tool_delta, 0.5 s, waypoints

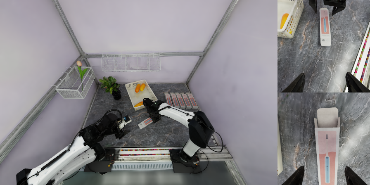R 121 717 318, 5 98 19, 49 14 -86, 72. L -93 631 199, 60 73 33, 49 0 -87, 67. Camera 791, 0 77 64, 100 0 0

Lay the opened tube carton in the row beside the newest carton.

R491508552482507494501 L501499502500502501499
